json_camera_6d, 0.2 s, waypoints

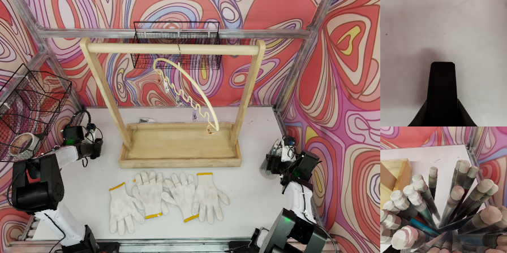R 364 126 872, 1 -30 95, 100 4 0, 79. L -456 105 1009, -6 5 100, 100 7 5, 31. Camera 884, 0 -64 -77
{"right": {"position": [0.364, 0.126, 0.872], "rotation": [0.039, -0.952, -0.305, 0.999, 0.039, 0.004], "gripper": 0.079}, "left": {"position": [-0.456, 0.105, 1.009], "rotation": [0.065, -0.997, 0.049, 0.996, 0.068, 0.054], "gripper": 0.031}}

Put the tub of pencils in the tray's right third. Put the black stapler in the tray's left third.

{"right": {"position": [0.364, 0.110, 0.861], "rotation": [0.006, -0.934, -0.358, 1.000, 0.009, -0.005], "gripper": 0.039}, "left": {"position": [-0.457, 0.093, 1.001], "rotation": [0.071, -0.997, 0.022, 0.995, 0.072, 0.063], "gripper": 0.000}}
